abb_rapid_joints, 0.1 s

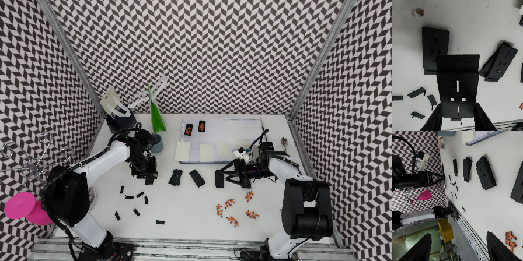R joints 0 95 59 -52 -67 2, 280 -148 142, 0 92 -40, -3 -40 -92, 65. L joints -19 96 71 -60 11 -33, 289 174 87, 0 -21 -98, 25 -95 20, 38. Camera -102 -61 881, 64 5 -77, 6 -100 -2
T_ROB_R: MoveAbsJ [0.1,94.9,58.8,-52.2,-67.0,2.3], vmax, fine, tool0;
T_ROB_R: g_MoveTo 64.8;
T_ROB_L: MoveAbsJ [-18.6,96.3,70.9,-59.9,11.4,-33.0], vmax, fine, tool0;
T_ROB_L: g_MoveTo 38.0;

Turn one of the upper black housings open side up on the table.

T_ROB_R: g_MoveTo 65.0;
T_ROB_L: MoveAbsJ [-17.1,91.5,65.4,-52.2,25.4,-30.5], vmax, fine, tool0;
T_ROB_L: g_MoveTo 34.3;
